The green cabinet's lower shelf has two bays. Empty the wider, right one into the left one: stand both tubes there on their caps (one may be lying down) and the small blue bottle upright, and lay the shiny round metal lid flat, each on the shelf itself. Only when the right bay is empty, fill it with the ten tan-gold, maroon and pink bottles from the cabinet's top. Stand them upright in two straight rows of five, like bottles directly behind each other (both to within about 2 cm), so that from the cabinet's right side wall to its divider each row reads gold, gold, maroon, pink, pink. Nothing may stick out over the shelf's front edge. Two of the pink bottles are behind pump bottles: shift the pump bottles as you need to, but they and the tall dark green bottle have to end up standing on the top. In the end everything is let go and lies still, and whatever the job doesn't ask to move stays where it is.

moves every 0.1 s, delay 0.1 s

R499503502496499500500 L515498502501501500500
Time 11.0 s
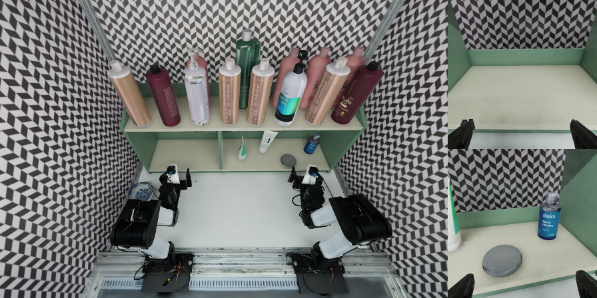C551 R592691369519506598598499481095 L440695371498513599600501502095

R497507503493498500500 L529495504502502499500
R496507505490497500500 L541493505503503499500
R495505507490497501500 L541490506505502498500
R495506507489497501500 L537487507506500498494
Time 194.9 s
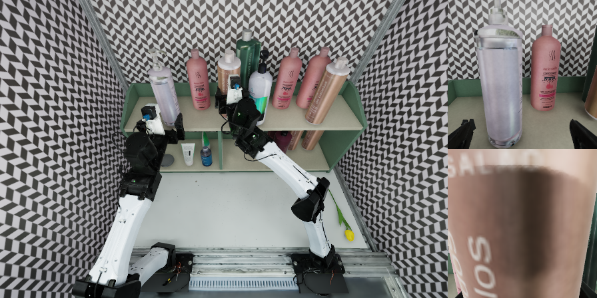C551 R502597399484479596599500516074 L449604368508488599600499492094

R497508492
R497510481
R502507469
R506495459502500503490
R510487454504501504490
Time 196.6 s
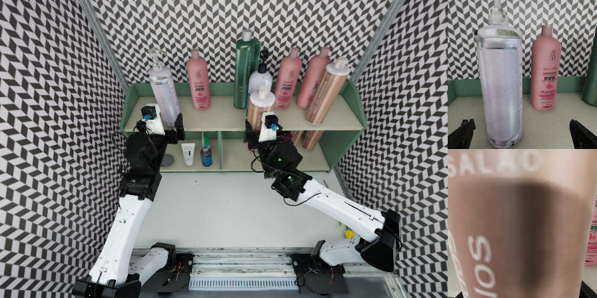C551 R529612368485482597599499516074 L449604368508488599600499492094

R519535504500494500490
R520535504500494500490
R521535504500494500490
R521535504500494500490
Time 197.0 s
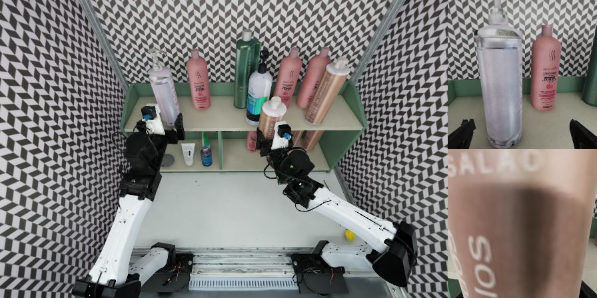C551 R540622367482483597598498517074 L449604368508488599600499492094

R520535505500494500490
R520534505500494501490
R521534505500495501490
R522533504500495501490
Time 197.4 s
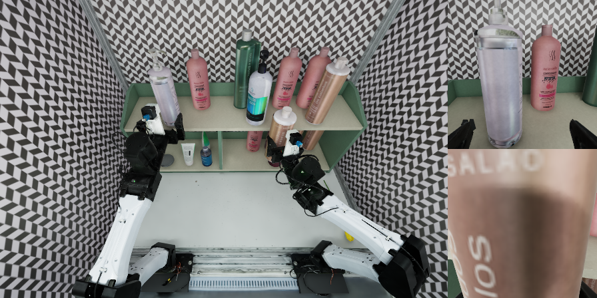C551 R551632367481486597598498519074 L449604368508488599600499492094

R523531504501495501490
R524530504501495501490
R524529504502495501490
R524528503502494501490
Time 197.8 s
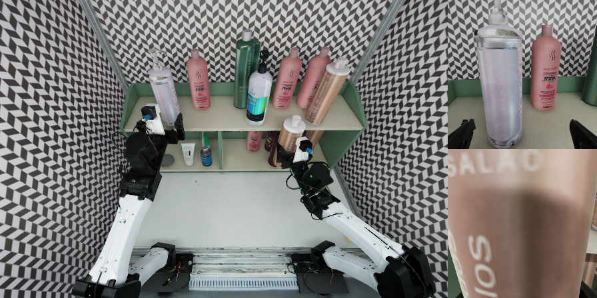C551 R561641368480488597598498520074 L449604368508488599600499492094

R524528503503494501490
R524527503502495501490
R523527504502495501490
R522528504502495501490
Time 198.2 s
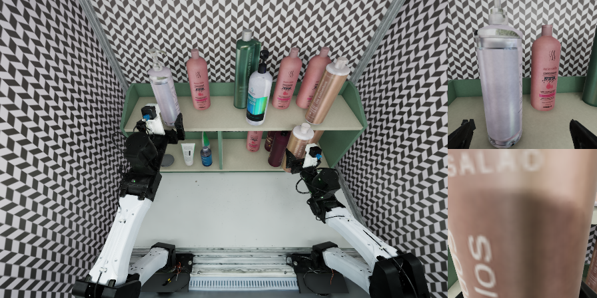C551 R573652368478491597598500522074 L449604368508488599600499492094

R523529505501495501490
R525532506500496501490
R526535506499497501490
R528536504499497501490
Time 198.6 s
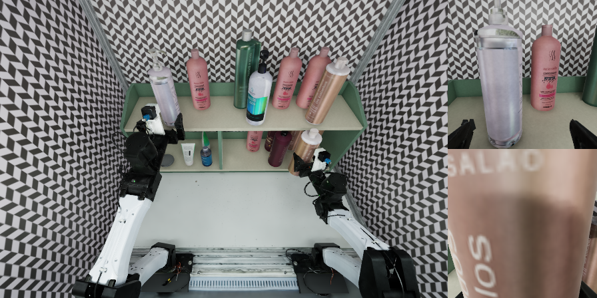C551 R583659368477491597597501523074 L449604368508488599600499492094

R527535503500497501490
R519526502501497501490
R516520501502497500490
R514515500503497500490
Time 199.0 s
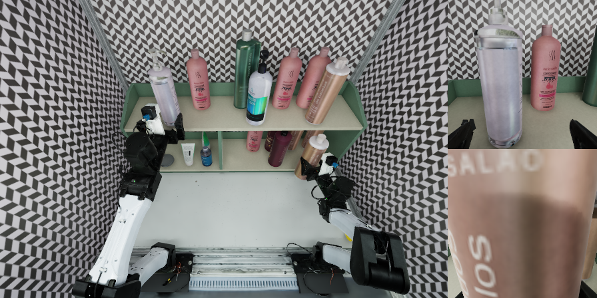C551 R592667369477493597597503523074 L449604368508488599600499492094

R515515500503498499490
R517519501
R511520501
R509521501
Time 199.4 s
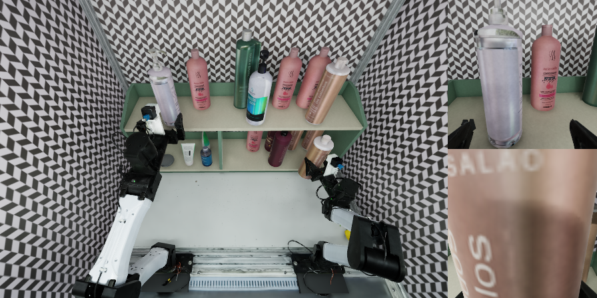C551 R596666369475488596597500526074 L449604368508488599600499492094

R509521501
R512522502497501501490
R514524503497502502490
R514524503497502502490
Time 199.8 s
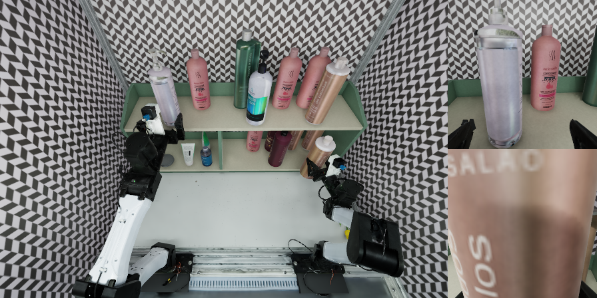C551 R598666369473487595596499527074 L449604368508488599600499492094

R514523503497502502490
R511521503497502502490
R508519503497502502490
R506519503496502502490
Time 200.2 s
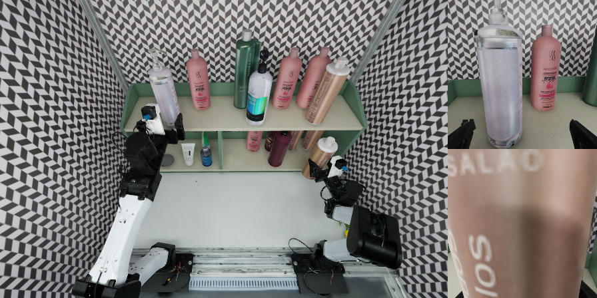C551 R600667369472486595596498528074 L449604368508488599600499492094

R506520503496502502490
R507520504496503502490
R508520504496504502490
R508520504495504503490
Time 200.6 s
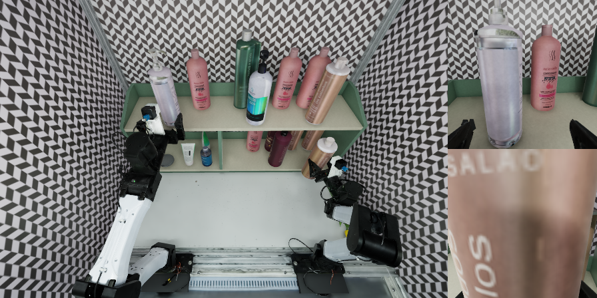C551 R599668369471486595596498529074 L449604368508488599600499492094

R507516502495504503490
R506511501497503502490
R504506500
R502504501
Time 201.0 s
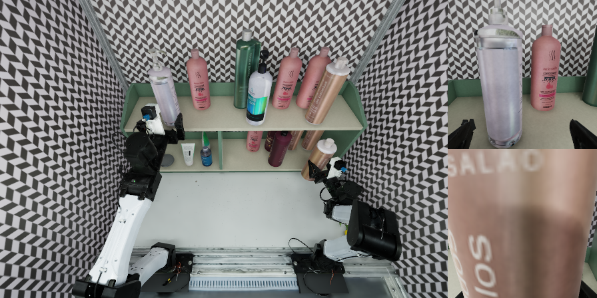C551 R601672369474489596597501526074 L449604368508488599600499492094

hold
hold
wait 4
R495502514
R491505528
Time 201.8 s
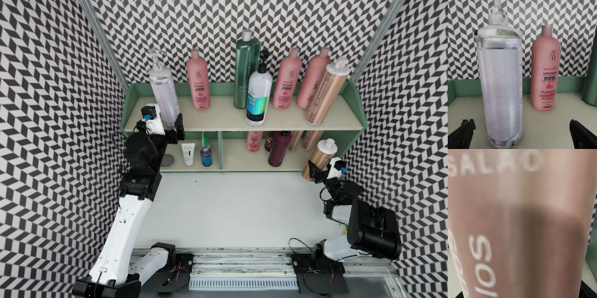C551 R602672369475489596597501525074 L449604368508488599600499492094

R489505540
R488500546
R491492546505502498490
R493489546505503497490
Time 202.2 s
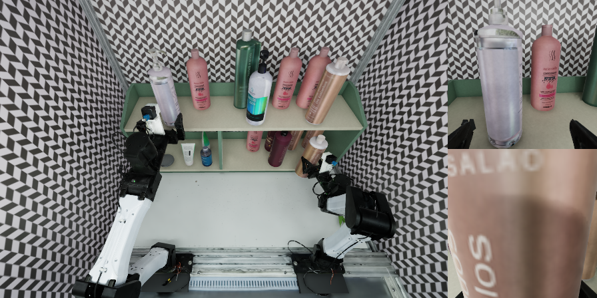C551 R597678381473493596596505527074 L449604368508488599600499492094

R493488545505503497490
R492487543504502497490
R494490532503501498490
R496501524
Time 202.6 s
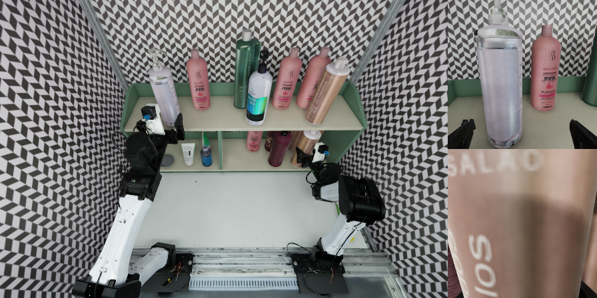C551 R594677394474489596596503526073 L449604368508488599600499492094

R497509518
R497511517499501498490
R495503514
R495494510504500497490
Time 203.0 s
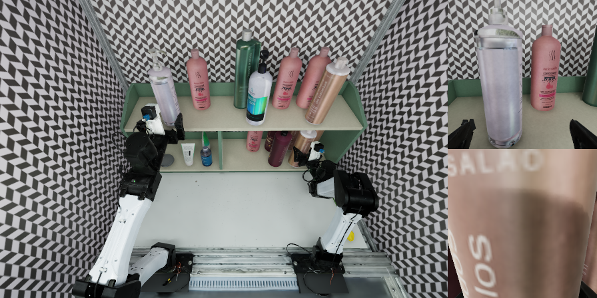C551 R594683399476493597597505525073 L449604368508488599600499492094

R496494508504499498490
R497497506504499498490
R498499505503499498490
R497502505502499498490
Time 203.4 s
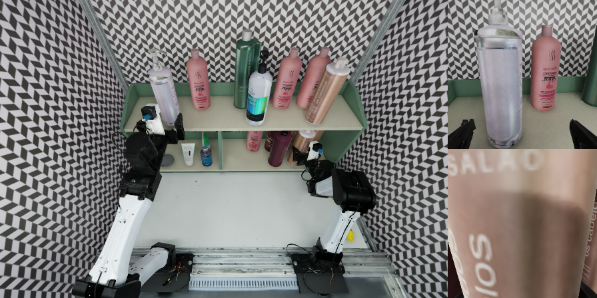C551 R594684400476492597597504525073 L449604368508488599600499492094

R497505504
R497505504
R498505504
R497505504
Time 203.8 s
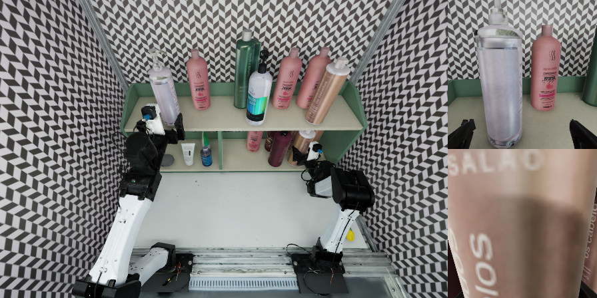C551 R594684400476490596597503525073 L449604369508488599600499492094

R497505504
R498505504
R497505504
R497505503
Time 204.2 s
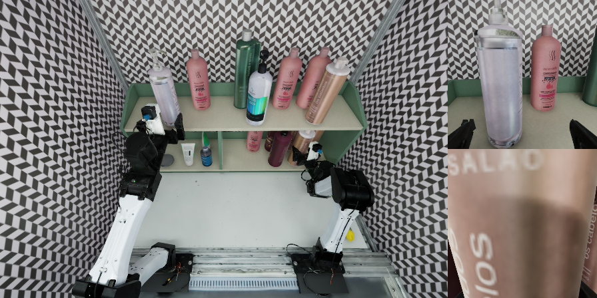C551 R594684401476489596597502525073 L449604369508488599600499492094

R498505502
R498505501
R498505501
R498505501
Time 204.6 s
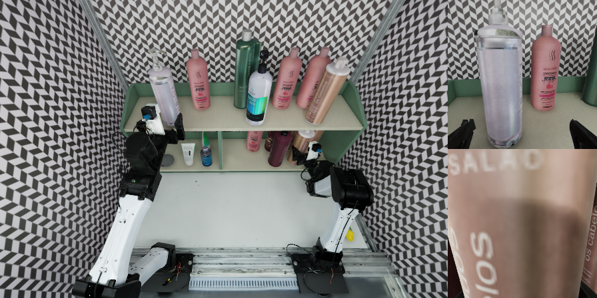C551 R594684401475489596597501525073 L449604369508488599600499492094

R499505501
R498505501
R499505500
R499505500
R499505500
R499505500
R499505500498500500522
R499505500498500500522
R499505500498500501519
R501514499494500502500
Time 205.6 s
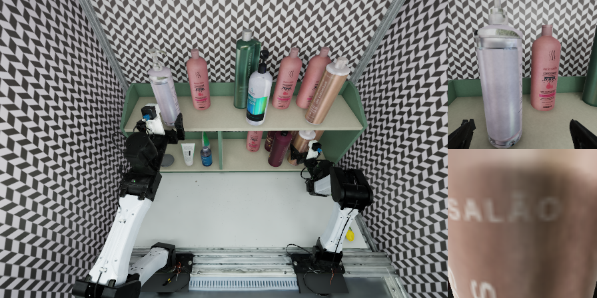C551 R593681402474484595597498526093 L449604369508488599600499492094

R502518498492500502500
R502518498492500502500
R502517498493500502500
R501512499495500502500
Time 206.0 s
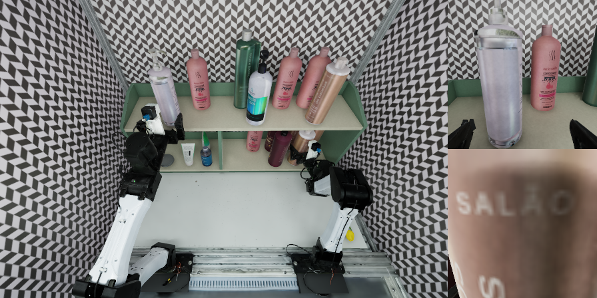C551 R593683401475487596597499526093 L449604369508488599600499492094

R500507500497500501500 L502500505
R500504500 L504501510500498500500
R500502500 L507497515501496500500
L510490517503495499500
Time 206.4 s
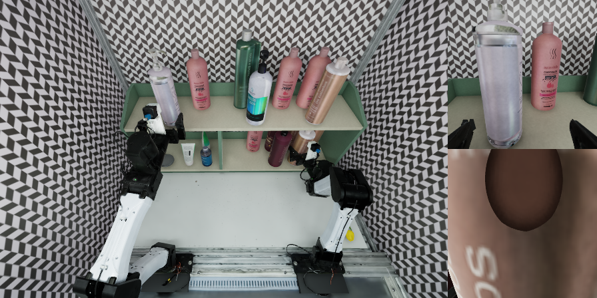C551 R593685401475490596597501526094 L450606370507489599600499493094

R502490488503500500500 L509486514504494499500
R505480476506499499500 L505484511505493499500
R506474474508499499500 L502486506505493500500
R509462470511500498500 L503489508504493500500
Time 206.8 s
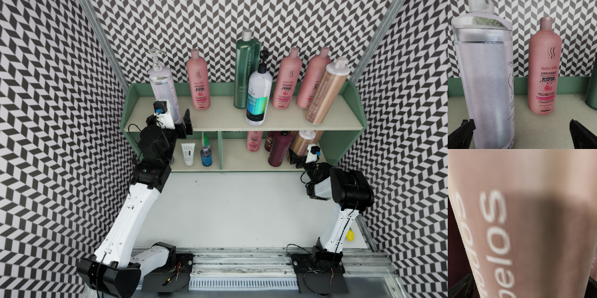C551 R593687396474493596597503526094 L455606376503489599600499497094

R508462465511499498500 L505490510503494500500
R508464460506500498500 L508490511503494500500
R510462460503501499500 L508491510503495500500
R507466470501501500500 L506491507503496500500
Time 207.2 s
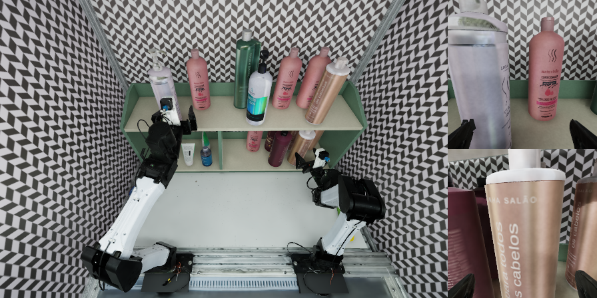C551 R596677384475488596597500525094 L458606380499489599600499501094

R504467480499502500500 L504490505503496499500
R502471488496504501500 L505489505503496499500
R501468489495505502500 L507490506503497500500
R503475492496506502500 L505492505502497500500
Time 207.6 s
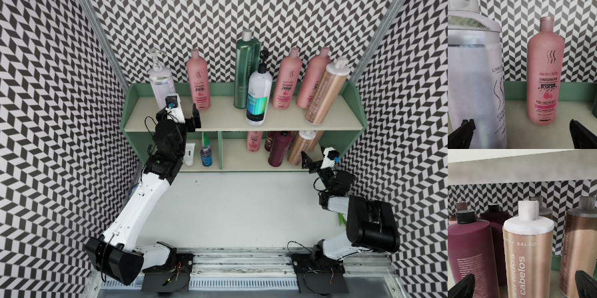C551 R597664377477486596597500523094 L460605383496488599600498504094

R503474495496507501500 L505493505502497500500
R502472498496507501500 L506492505502497500500
R500460495497508501500 L508491506502498500500
R501463496499507500500 L506492505
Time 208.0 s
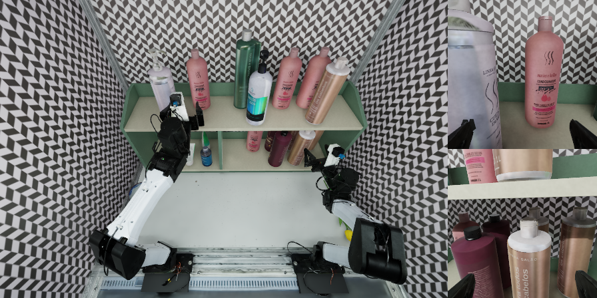C551 R596654375481488597598502519094 L462605385494488599600499506094

R502464495499508499500 L506494505502498500500
R503468496497508499500 L507494506
R502461493497508499500 L509493507502497500500
R502462493499507499500 L507493506
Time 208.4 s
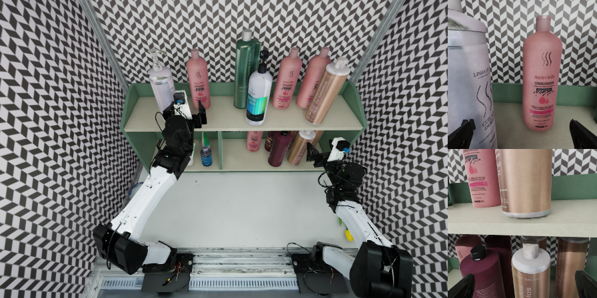C551 R595643373485489598599503515094 L464606387492488599600499508094

R502461492500508499500 L506493505
R501464493499508499500 L506493505501498500500
R501458492500508499500 L507493507502497500500
R502461492501507498500 L507494506
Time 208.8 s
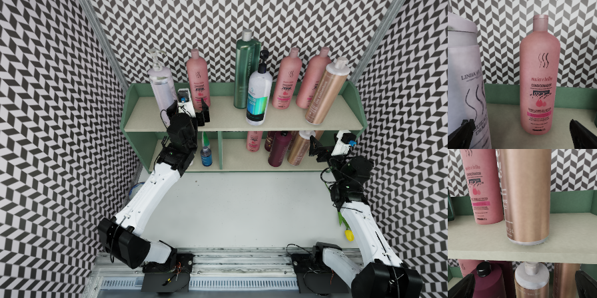C551 R594634371489489599599503511094 L466605388490488599599498510094

R502459491502507498500 L507496507
R501459491501507498500 L507495507501498500500
R499453490502507498500 L508493508
R501459490503506498500 L507494506
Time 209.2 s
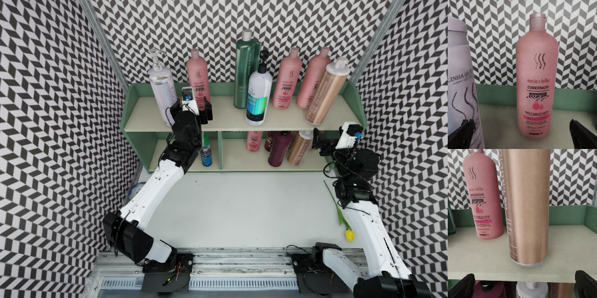C551 R592620369493488599600502507094 L468605391488488599599498512094

R502463496502506498500 L509495509501497501500
R503468502500506499500 L511495512501497501500
R502467506500505499500 L512495513501497501500
R502471507500505499500 L510497512
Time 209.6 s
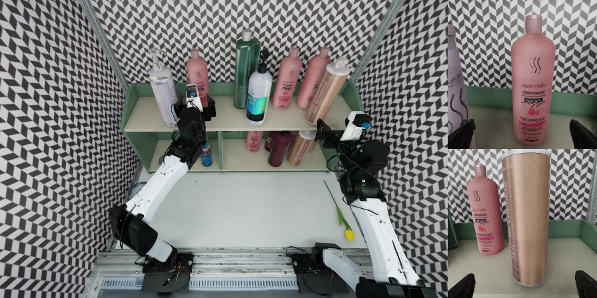C551 R592609369496486599600502504094 L471605395486487598599499514094

R503480505499505498500 L506497508500497500500
R503485506499504498500 L504495508
R503486506500503498500 L504495509
R503486506501503498500 L504498510
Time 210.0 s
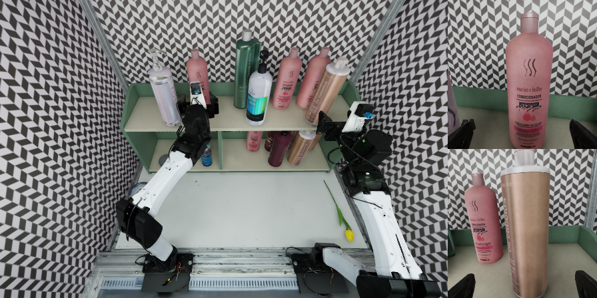C551 R592605372498489599600502502094 L472604398483487598599498516094

R503486506501503498500 L504501510499499501500
R503484505502503498500 L503502510
R502483505502502498500 L502501510
R502483505502502498500 L501500510499498502500
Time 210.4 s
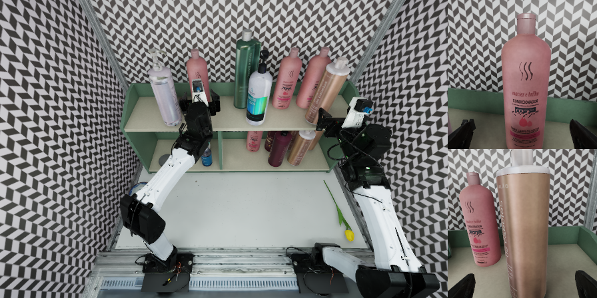C551 R592604374499490600600502501094 L474604400483487598599498517094

R501485502502502499500 L502501508
R501487500503502499500 L501502505
R501489498503502499500 L501502503
R501489498503502498500 L500501503
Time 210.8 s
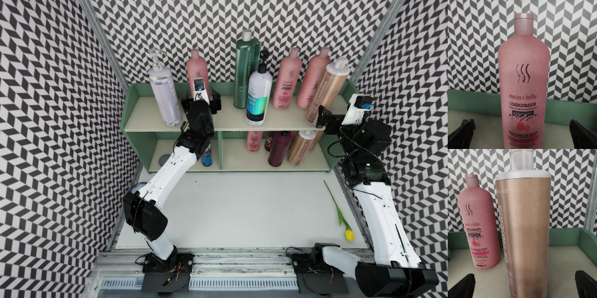C551 R592603375499491600600502501094 L474604401482487598598498517094

R502489498503502498500 L501501503
R501489498503502498500 L501501502
R501490498503501499500 L501503502
R501492498 L500503502
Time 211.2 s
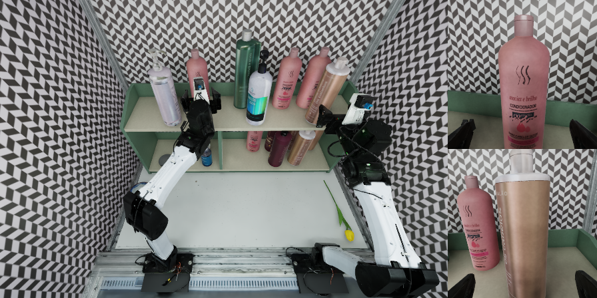C551 R592602375500489599600501500094 L474604402482487597598499518094

R501495499 L500502502
R501496500
R501497500
R501498500
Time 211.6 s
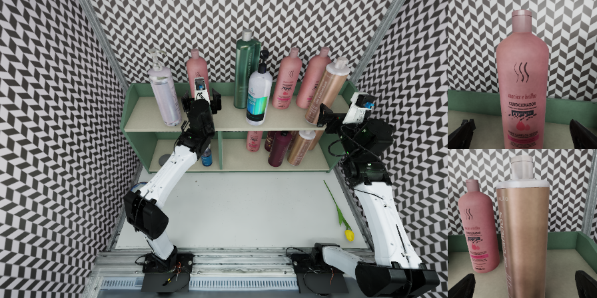C551 R592601375500489599600501500094 L474604402482488598598500518094

hold
hold
hold
hold
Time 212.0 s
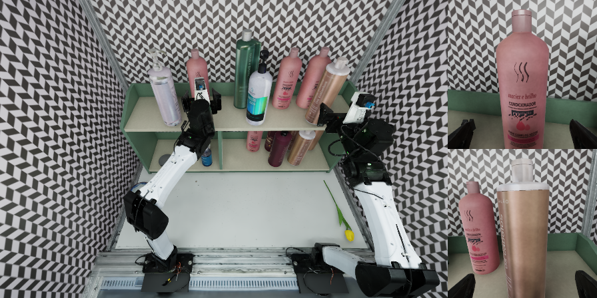C551 R592601375500488599600501500094 L474604402482488598598500518094

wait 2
R499501515 L498499514
R499501529 L496499529
R500501540 L494500540
R501501538 L494506540
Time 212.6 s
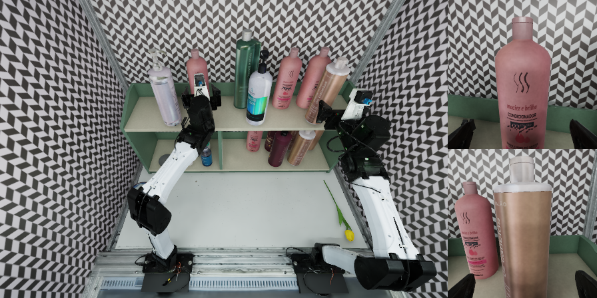C551 R593601381500488599600501500094 L474602407481486597598499519094

R500497527 L498508531497503501500
R500492519 L500506524498503500500
R499490514 L500503520499503499500
R499492514 L499502518
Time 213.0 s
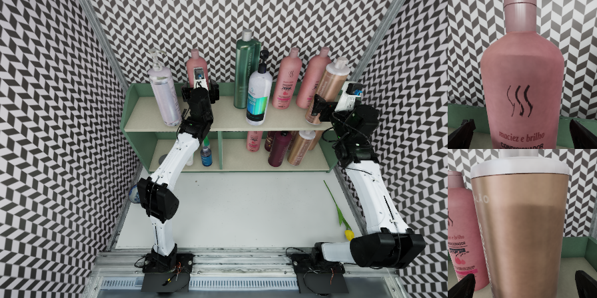C551 R593602391500490599600501500094 L472603417481487597598501519094

R499496514 L499505517
R499499512 L499507515
R499499510 L500507513
R499498507 L500506510
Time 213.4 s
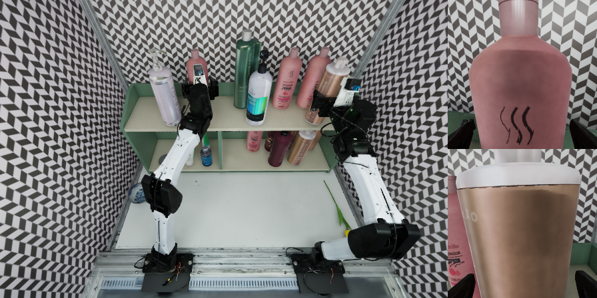C551 R593601395500489599600501500094 L471603422481486597598500519094

R499497507 L499505510
R499497508 L499505511
R499498508 L498505512
R499500506 L499506510
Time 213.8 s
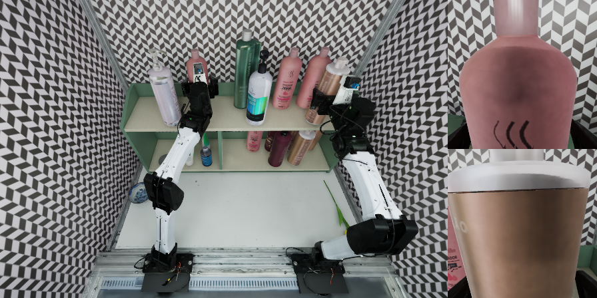C551 R593601398500488599600501500094 L471602424482486597598500519094

R498500503 L500507507
R498499502 L500507504
R498499501 L500505503
L500505503
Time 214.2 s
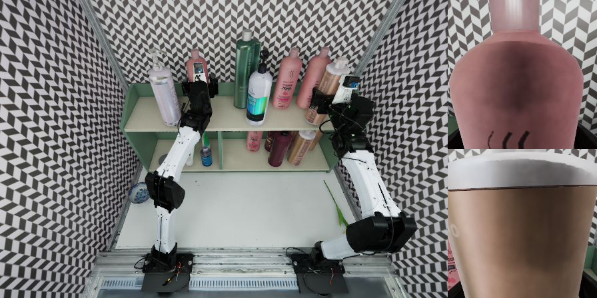C551 R593601399500488599600501500094 L471603425482487597598501519094

L500505503
L500505503
L500505503
L500505502
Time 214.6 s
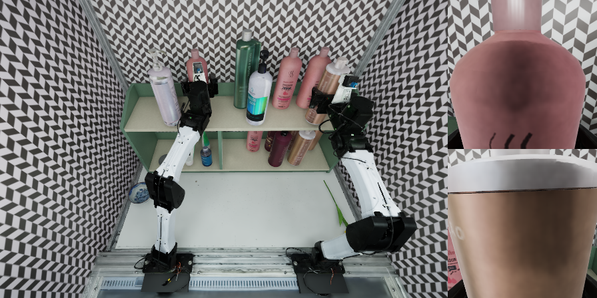C551 R593601399500488599600501500094 L471603426482487598598499518094

L501505502
L501505502
L500504502
L500503501
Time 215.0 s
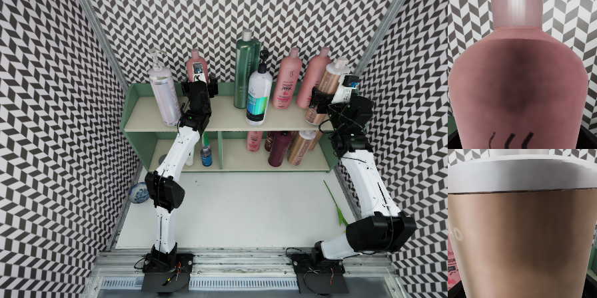C551 R593601399500488599600501500094 L471603426483487598598499517094

L500503501
hold
hold
hold
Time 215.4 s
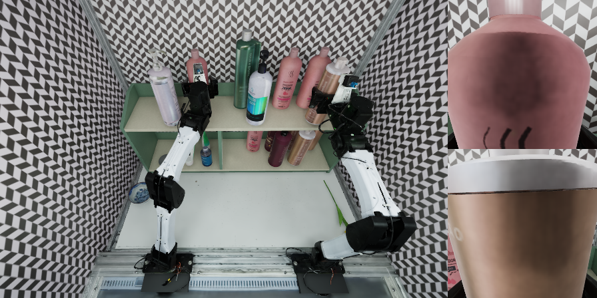C551 R593601399500488599600501500094 L471604426483488598598500517094

hold
R500500500500500500460 L500499500500500500460
R500500500500500500460 L500499500500500500460
R500500500500500500460 L501499500500501500460
R499500500500500500460 L501499500500500501460
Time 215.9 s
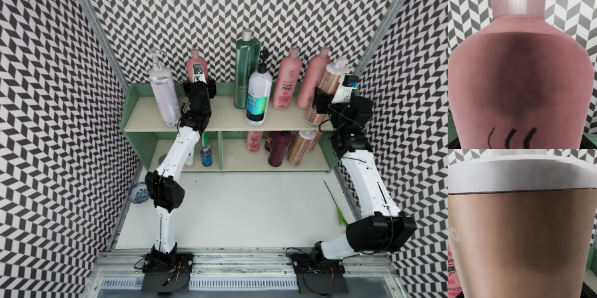C551 R593601399501488599600501499074 L471604426482488598598499518079

R500500500500500500460 L501499499500500501460
R500500500500500500460
R500486500 L501484499506500501490
R500472500 L501470499512500502490
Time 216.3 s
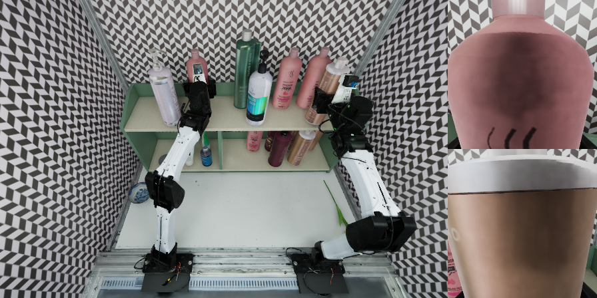C551 R593601399501489599600501499073 L471604426482488598598499518079

R500473499 L500470498512500502490
R500474493504500500490 L499471495511500501490
R500474488507500500490 L498472492510501500490
R500474488507500500490 L497472492510500500490
